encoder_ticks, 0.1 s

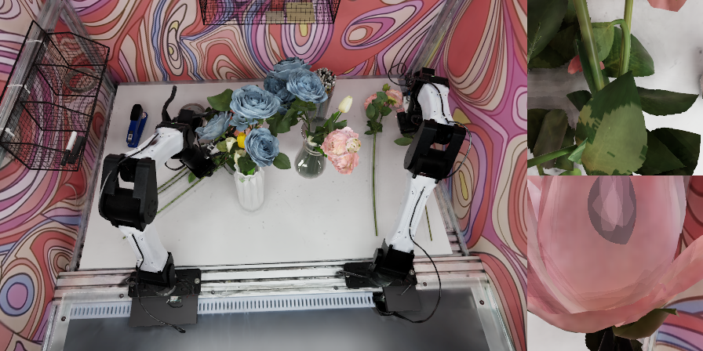R joints -18 140 124 -70 13 -17, 453 -493 48, 0 -24 -97, -2 -97 24, 1. L joints -12 106 70 -50 15 39, 329 189 48, 3 -28 -96, -78 -61 16, 3. Camera -157 35 964, 46 -2 -89, -4 -100 0
1844,3637,3458,1252,2196,1850,1,1909,3249,2846,1484,2223,2490,3

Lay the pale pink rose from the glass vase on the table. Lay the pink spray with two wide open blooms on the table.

1853,3652,3440,1289,2200,1854,0,1906,3272,2830,1487,2225,2492,0
